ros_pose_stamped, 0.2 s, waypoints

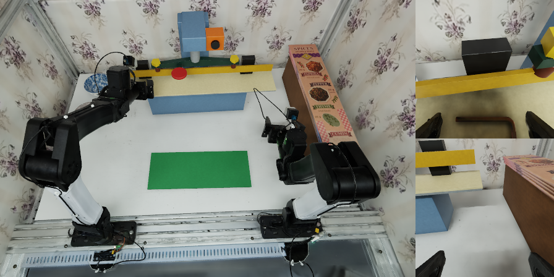R 357 -314 117, 97 -9 -21, -10 -99 -4, 90. L 510 208 176, 87 -10 -48, -11 -99 1, 89. Camera -145 -25 840, 52 -2 -86, -4 -100 0
right_pose: {position: {x: 0.3569, y: -0.3139, z: 0.1170}, orientation: {x: 0.778, y: -0.050, z: 0.626, w: 0.015}}
right_gripper: {position: 0.0900}
left_pose: {position: {x: 0.5099, y: 0.2076, z: 0.1760}, orientation: {x: 0.860, y: -0.046, z: 0.507, w: 0.032}}
left_gripper: {position: 0.0894}

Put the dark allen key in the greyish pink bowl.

right_pose: {position: {x: 0.3569, y: -0.3139, z: 0.1171}, orientation: {x: 0.778, y: -0.050, z: 0.627, w: 0.015}}
left_pose: {position: {x: 0.5101, y: 0.2067, z: 0.1517}, orientation: {x: 0.861, y: -0.046, z: 0.505, w: 0.032}}
left_gripper: {position: 0.0897}
